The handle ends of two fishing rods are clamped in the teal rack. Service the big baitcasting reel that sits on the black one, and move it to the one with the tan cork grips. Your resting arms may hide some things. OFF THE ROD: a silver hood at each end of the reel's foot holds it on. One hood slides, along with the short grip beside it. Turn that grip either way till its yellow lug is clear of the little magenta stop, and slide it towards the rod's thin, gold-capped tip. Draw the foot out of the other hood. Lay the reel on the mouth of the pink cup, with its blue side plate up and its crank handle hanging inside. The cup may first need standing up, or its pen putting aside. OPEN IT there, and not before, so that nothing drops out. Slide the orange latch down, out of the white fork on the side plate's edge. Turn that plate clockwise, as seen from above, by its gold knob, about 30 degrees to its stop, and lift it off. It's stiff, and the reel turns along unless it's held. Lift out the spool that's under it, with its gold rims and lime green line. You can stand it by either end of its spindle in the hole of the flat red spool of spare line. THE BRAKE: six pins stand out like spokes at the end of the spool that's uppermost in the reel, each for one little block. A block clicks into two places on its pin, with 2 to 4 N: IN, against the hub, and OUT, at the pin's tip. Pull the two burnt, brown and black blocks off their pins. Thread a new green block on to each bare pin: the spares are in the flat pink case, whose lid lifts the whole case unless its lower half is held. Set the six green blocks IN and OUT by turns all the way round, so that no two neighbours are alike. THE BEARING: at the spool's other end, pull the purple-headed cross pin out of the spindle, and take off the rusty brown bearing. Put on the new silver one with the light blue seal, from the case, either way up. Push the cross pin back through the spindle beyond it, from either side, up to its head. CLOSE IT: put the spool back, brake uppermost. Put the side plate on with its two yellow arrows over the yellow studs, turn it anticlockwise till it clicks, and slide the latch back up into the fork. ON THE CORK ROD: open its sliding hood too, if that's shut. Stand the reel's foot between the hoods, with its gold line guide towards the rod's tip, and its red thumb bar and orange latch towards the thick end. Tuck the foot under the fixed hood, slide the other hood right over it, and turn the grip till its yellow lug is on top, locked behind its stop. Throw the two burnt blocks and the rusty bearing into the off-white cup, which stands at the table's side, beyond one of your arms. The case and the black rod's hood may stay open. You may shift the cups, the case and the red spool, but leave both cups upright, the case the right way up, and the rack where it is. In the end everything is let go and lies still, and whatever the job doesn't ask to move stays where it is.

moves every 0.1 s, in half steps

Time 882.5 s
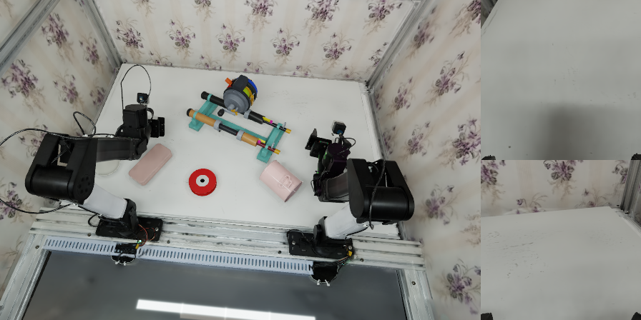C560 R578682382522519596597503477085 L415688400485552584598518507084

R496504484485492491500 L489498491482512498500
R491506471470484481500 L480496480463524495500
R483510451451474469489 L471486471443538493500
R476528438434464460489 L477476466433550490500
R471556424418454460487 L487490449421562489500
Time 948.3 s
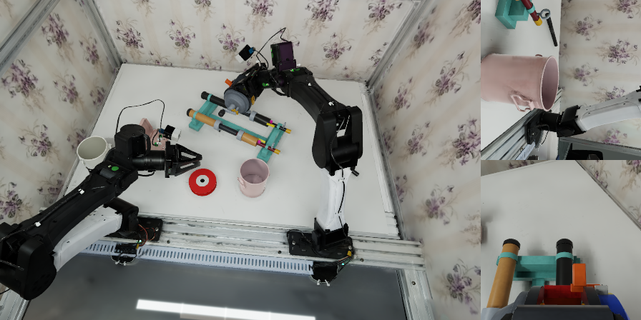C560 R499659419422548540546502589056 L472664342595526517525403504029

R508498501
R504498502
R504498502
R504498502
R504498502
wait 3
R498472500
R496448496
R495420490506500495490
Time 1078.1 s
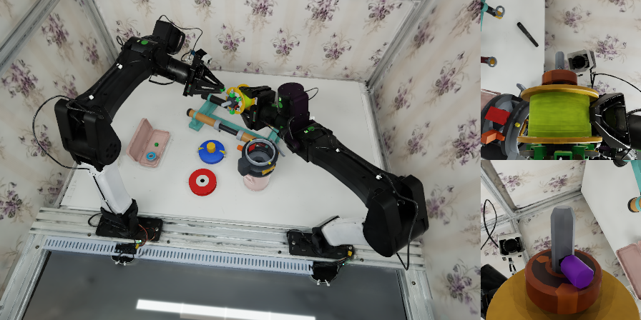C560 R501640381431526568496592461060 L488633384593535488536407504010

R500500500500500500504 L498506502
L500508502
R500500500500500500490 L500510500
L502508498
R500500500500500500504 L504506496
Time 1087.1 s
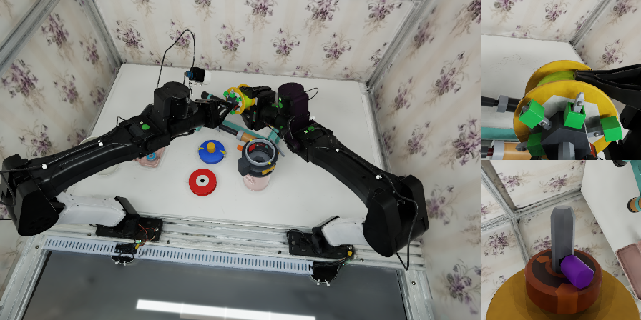C560 R501640381431526568496592461060 L492637373572531562568448448025

L498488500
R500500500500500500490
hold
R500500500500500500504
hold
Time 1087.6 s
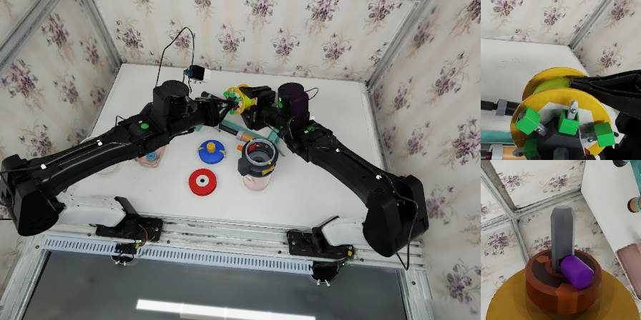C560 R501640381431526568496592461060 L492636373572530563567448448025

R500500500500500500490
hold
R500500500500500500504 L498504500
L500506500
R500498500500500500490 L500506500
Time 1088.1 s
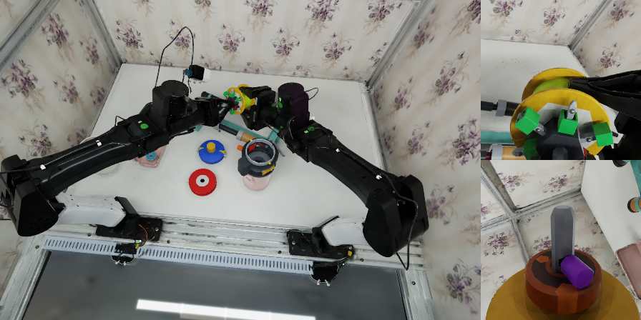C560 R501640381431526568496592461060 L492635373572530563567448448025

L500506498
R500500500500500500504 L500504500
hold
hold
R500498500500500500490
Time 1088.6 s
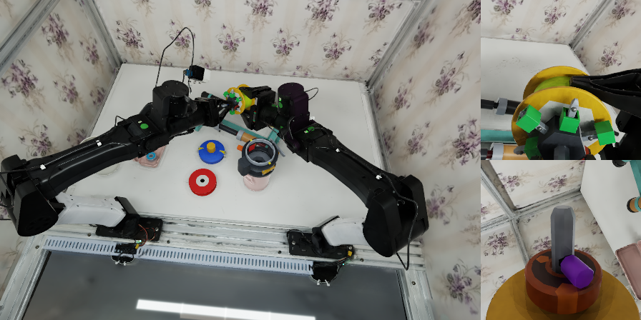C560 R501640381431526567496592461060 L492636373572530563568448448025

hold
R500498500500500500504 L500502500500500500475
L500502500500500500475
R500500500500500500490 L500502500500500500491
L500500500500500500492
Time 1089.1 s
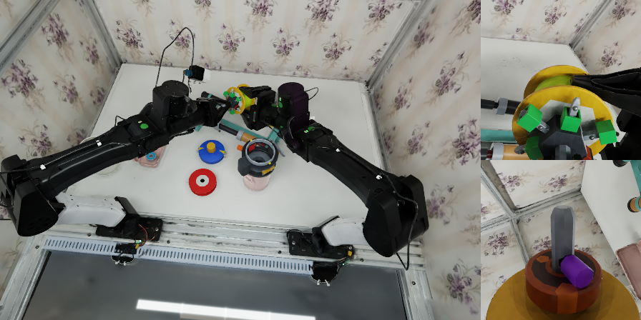C560 R501640381431526568496592461060 L492636373572531563568448448009

R500500500500500500504 L502500500500500500492
hold
hold
R500500500500500500490
hold
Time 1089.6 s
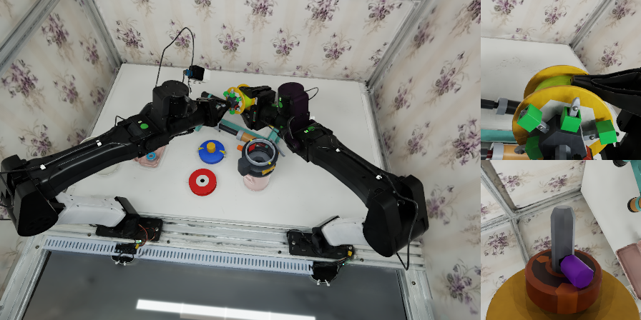C560 R501640381431526568496592461060 L492636373572531563568448448009

R500500500500500500504
hold
R502502502500500500514
R504502504500502500509
R502504504500500500520
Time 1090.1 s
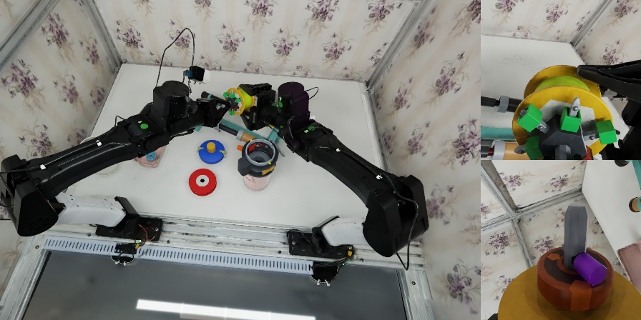C560 R501639381431525568496592461073 L492637373571532563568448449009

R502508502500500500513 L502496502
R502508502498500500508 L502494502
R502510502 L502492502
R502512502 L500492502523508514492
R502514500 L500492502543516532492
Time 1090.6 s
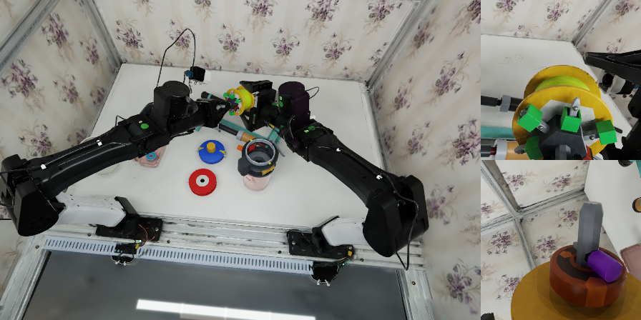C560 R501638381431524568495592462083 L492637373571532562569452446009

R502514500 L498492504567524552492
R500514500 L496492504581530565492
R500512500 L496492504589534572492
R500514498 L498492504594536575492
R500512500 L500492502596538579492
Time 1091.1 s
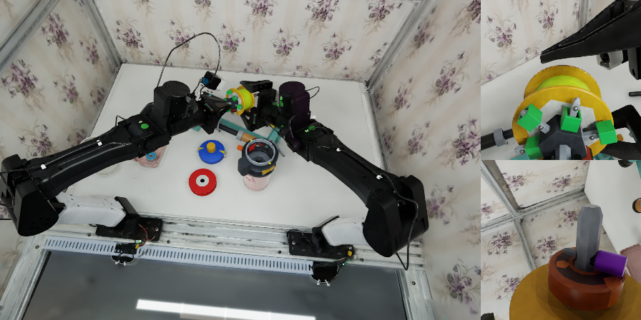C560 R501638381431524568495592462083 L492637373571532563564508423009

R500512498 L498492502598538579492
R500512500 L498492502598538579492
R500512500 L498492502598538579492
R500512500 L498492504598538579492
R500510500 L498492504598536579492
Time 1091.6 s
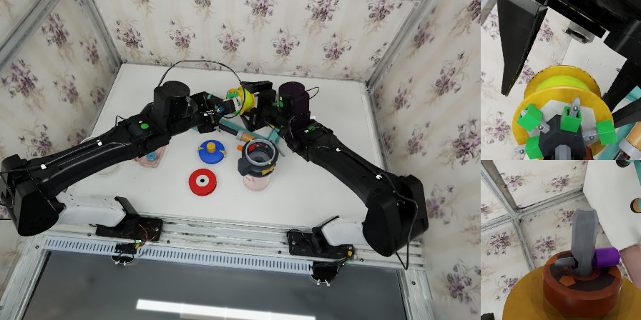C560 R501639381431525568496592461083 L492637373571532563525572435010

R500506500 L498492504598536579492
L498492504598536577491
L498492504587534568491
L498492504576530561491
L496494504552520541491
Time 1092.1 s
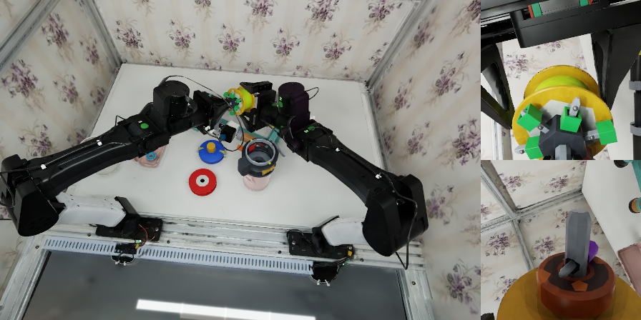C560 R501639381431525568496592461083 L492636373571532563477595478010

L498494504532512523491
L498494504519506510491
L498494504510504503491
L498494504508502501491
L498494504
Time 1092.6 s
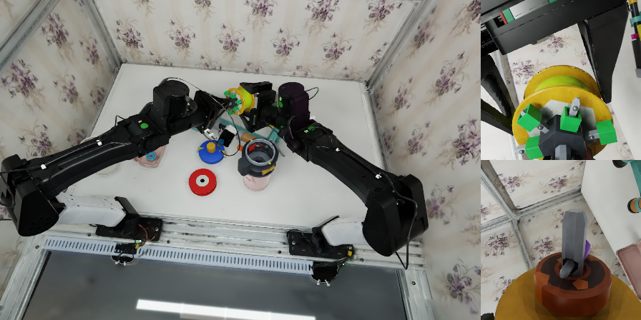C560 R501640381431526568496592461083 L492636373571531563469594488010

L498494502
hold
hold
hold
L500502496
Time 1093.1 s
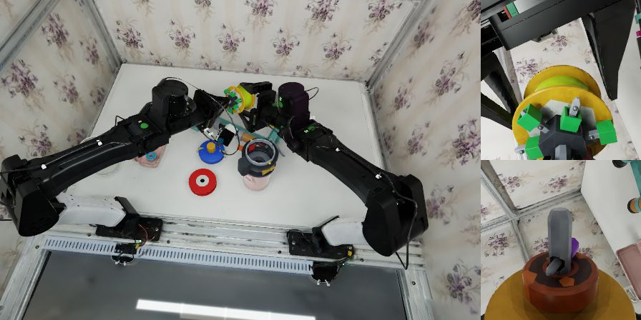C560 R501640381431526568496592461083 L492635374571530564469595490010

hold
hold
hold
hold
R500500500502500500470
R500500500502500500470
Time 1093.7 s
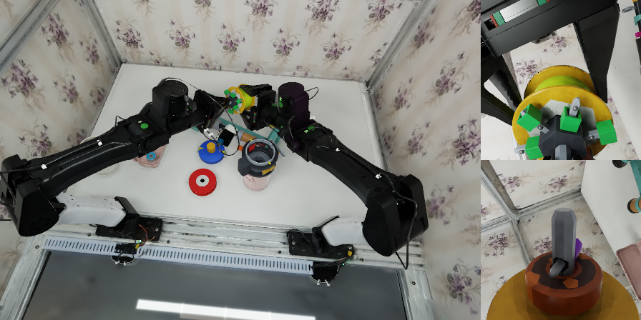C560 R501640381431526567496592461064 L492636374571530563469595490010

R500500500502500500484
R500500500502500500493
R502500500502500500494
R500500500502500498494
R500500500502500498504
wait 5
L500502500
L500504502
L502504502498500498514
L502504502
L502504502
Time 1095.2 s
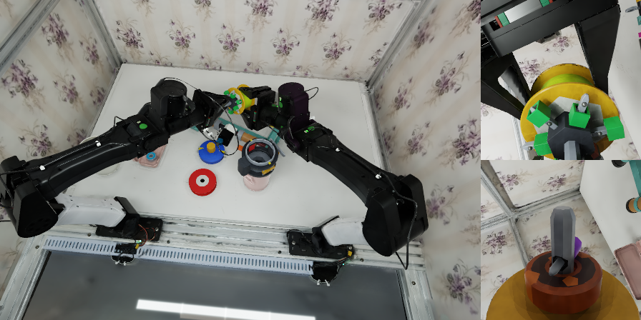C560 R501640381430526567497592461060 L491635373572529564470595490022

L502510502498500502490
L502510504498500502490
L502508504498500502494
L504504502
L504504504
L504502504
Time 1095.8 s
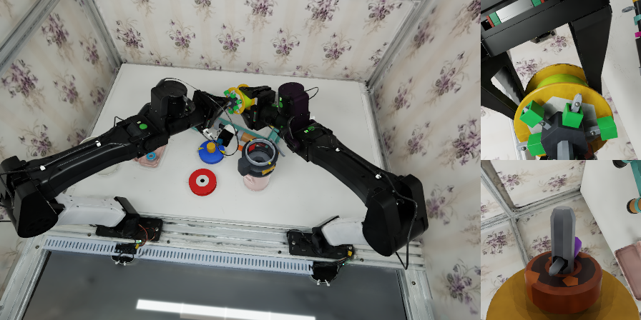C560 R501640381431526567497592462060 L491636373571530564470595489013

L504504502500500500511
L504502502500500500511
R500496500 L502504502500500500507
R500494500 L502508500
R498494500 L500508500
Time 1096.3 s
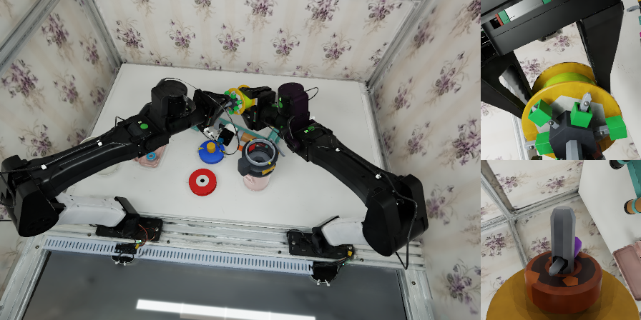C560 R501641381431527567497592461060 L492635374572528564471595491024

R498494500 L500508498
R498494500 L500508498
R498494500 L500508498
R498494500 L478498482
R498494500 L457490466496500500500
R500494500 L449472469476504480500
R500494500 L450460479458510460500
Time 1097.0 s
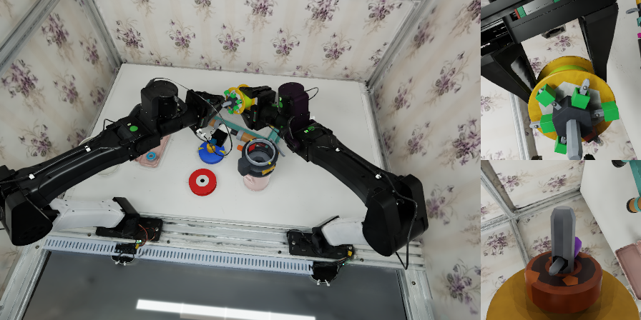C560 R501640381431526567496592461060 L486632371573527563476596487024

R500498500500500500490 L466474497445512447500
L484494500438518442500
R500498500500500500504 L496522496434524436500
L498550498431526430500
L510562501440524441500
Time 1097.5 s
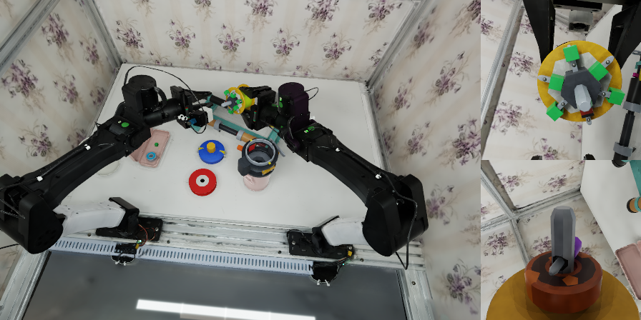C560 R501640381431526567496592461060 L480636376583520552510586451024

R500500500500500500490 L522546502455520450500
L540506502478516464500
R500498500500500500504 L549486505494510476500
L534480503501506486500
L520480498503504492500
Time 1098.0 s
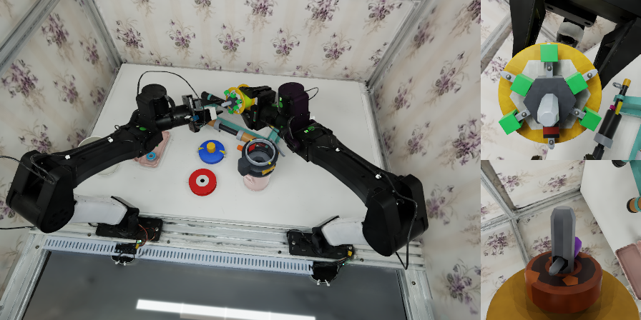C560 R501640381431526567496592461060 L487643377590513542519574436024

R500498500500500500490 L504476502505500493500
L502480502506500495500
R500500500500500500504 L500484502
L500488502
L500490502
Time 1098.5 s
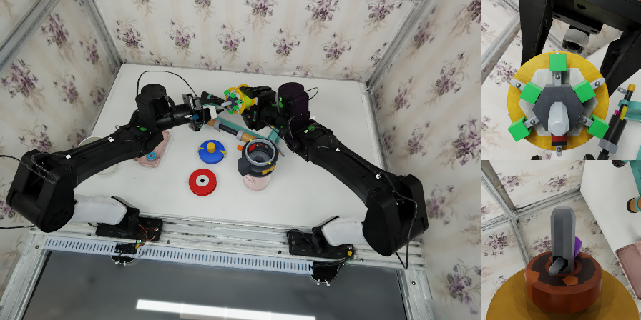C560 R501640381431526567496592461060 L487641377590511542521575437024

R500500500500500500490 L500490502
L500492500
R500500500500500500504
hold
hold
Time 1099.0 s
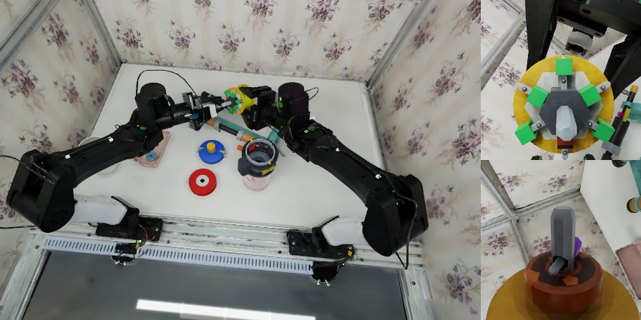C560 R501640381431526567496592461060 L487640377590510543521575438024

R500498500500500500490 L508502503
L515504507500498498500
R500498500500500500504 L521506512
L525508514500498496500
L517504512
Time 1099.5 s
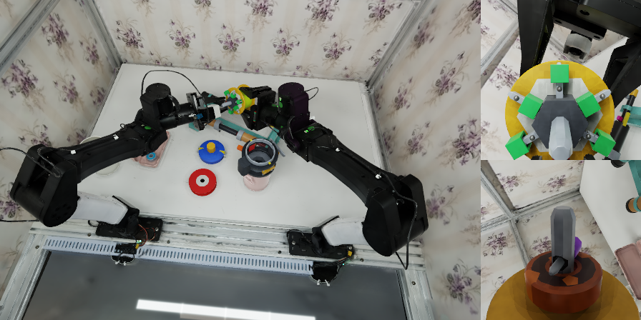C560 R501640381431526567496592460060 L490641378590510542521575437024

R500498500502500500490 L509500509
L503496506
R500498500502500500504 L502498504
hold
hold
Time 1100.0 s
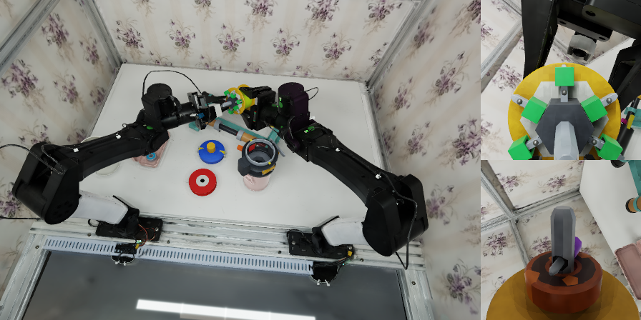C560 R501640381431526567496592460060 L491641379590508543523575438024

R500498500502500500490 L502504502
hold
R500498500500500500504
hold
hold
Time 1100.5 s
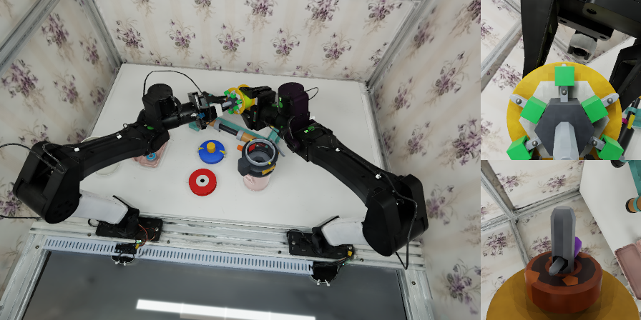C560 R501640381431526567496592460060 L491641379590508543523575438024

R500498500500500500490 L500502500500500500482
L500500500500500500482
R500498502500500500504 L500502500500500500492
hold
hold
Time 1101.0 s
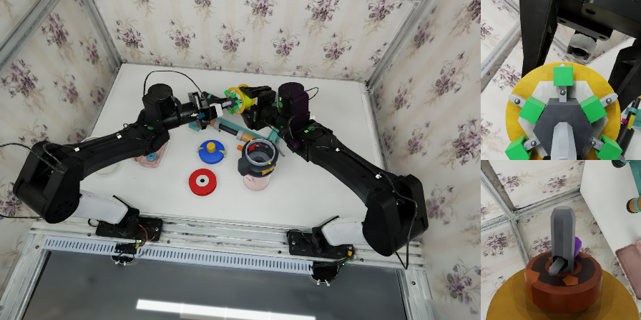C560 R501640381431526567496592461060 L491641379590508543523575438010

R500500500500500500490
hold
R500500500500500500504
hold
hold
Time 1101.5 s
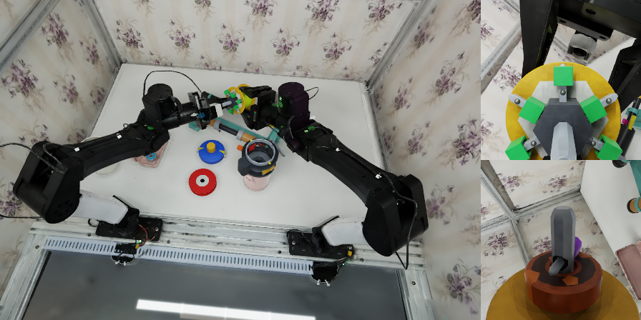C560 R501640381431526567496592461060 L491641379590508543523575439010

R500500500500500500490 L492508505
L487512509
R500500500500500500504 L483516512
L479520514
L475524516
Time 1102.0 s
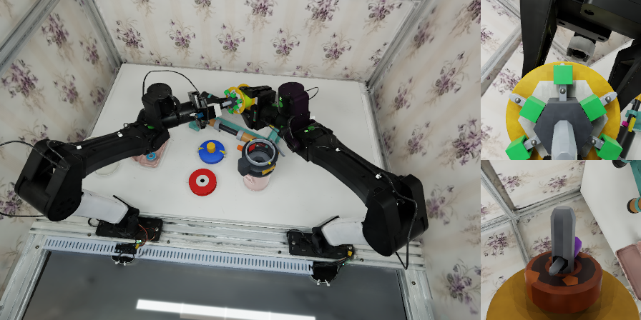C560 R501640381431526567496592461060 L491641379591506540522576438010

R500500500500500500490 L472528519498494504500
L470532521498492504500
R500502500500500500504 L472530519498494504500
L477524514
L481522512
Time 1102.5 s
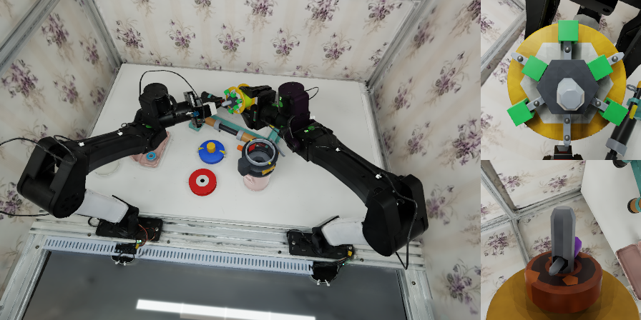C560 R501640381431526567496592461060 L487644383590508543524575438010

R500502500500500500490 L492514501
L494512499
R500502500500500500504 L494514499
L494514499
L494510501
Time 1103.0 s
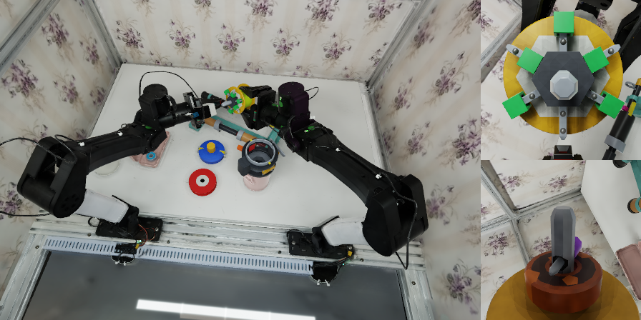C560 R501640381431526567496592461060 L486645383590508543523575438010

R500502500500500500490 L496504500
hold
R500502500500500500504
hold
hold
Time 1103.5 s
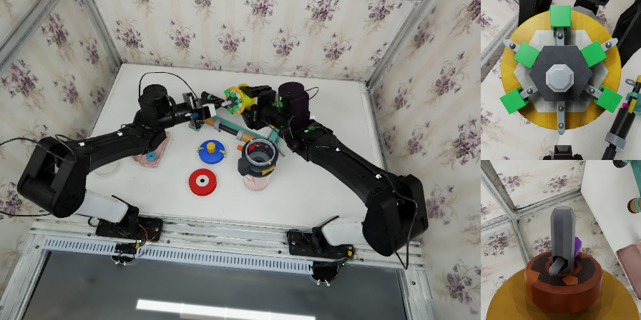C560 R501640381431526567496592461060 L486645383589508544523575439010

R500502500500500500490
L480492484
R500502500500500500504 L463486467
L434490458492490497500
L417496456483482494500
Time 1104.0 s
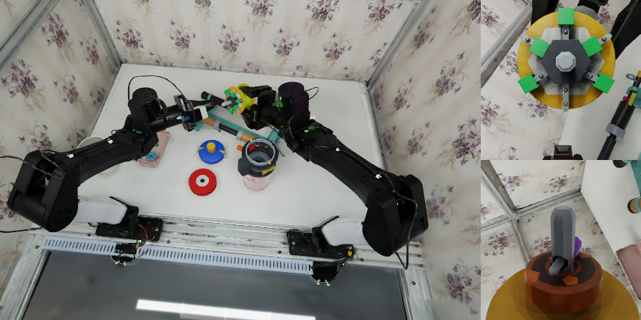C560 R501640381431526567496592461060 L478644379588507548526576440010

R500502500500500500490 L392524464467466489500
L375548474450454485500
R500502500500500500504 L357564479440444482500
L350568482434438478500
L345576481431434476500
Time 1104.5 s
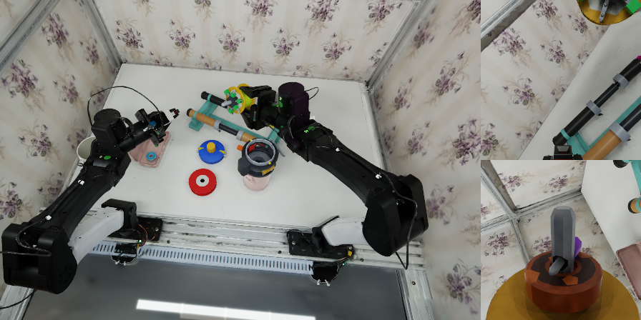C560 R501640381431526568496592461060 L450648374568511573554560441010

R500502500500500500490 L347584476427434475500
L349594472425436473500
R500500500500500500504 L350598470423438469500
L358590461427442467500
L365570459434444466500
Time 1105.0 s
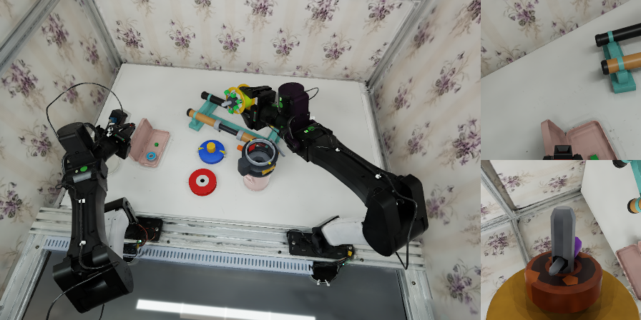C560 R501640381431526567496592461060 L413662370527537589588528462010

R500500500500500500490 L372560460441448469500
L374560462443450471500
R500500500500500500504 L386552465449454475500
L392542468456456480500
L415528474465466487500
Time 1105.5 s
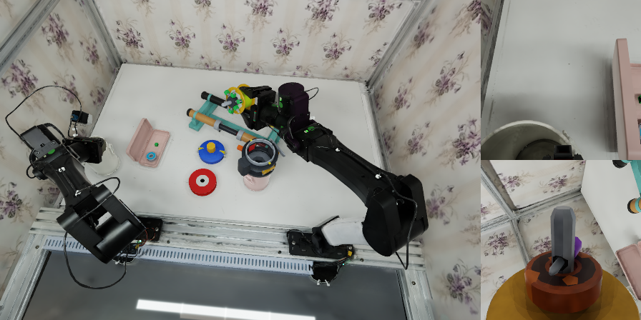C560 R501640381431526567496592461060 L386675364504563577600502493010

R500500500500500500490 L430520479471472491504
L460508486484484496500
R500500500500500500504 L483496492492492499500
L498490496
L500488498
